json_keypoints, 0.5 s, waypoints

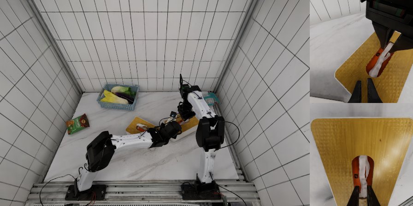R 385 -249 128, -2 0 -100, -89 -46 1, 14. L 333 -167 135, 77 -34 -54, -41 -91 0, 5. Camera -131 -63 885, 65 0 -76, 0 -100 0
{"right": {"points": [386.6, -249.2, 248.2, 399.7, -241.6, 128.0, 369.6, -257.0, 128.5]}, "left": {"points": [240.7, -126.6, 199.8, 327.9, -178.9, 134.8, 338.2, -155.8, 134.9]}}

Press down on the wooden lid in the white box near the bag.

{"right": {"points": [386.6, -249.0, 248.2, 399.3, -240.8, 128.0, 370.2, -255.8, 128.4]}, "left": {"points": [239.7, -125.1, 163.4, 326.2, -176.3, 96.8, 335.9, -154.4, 97.0]}}
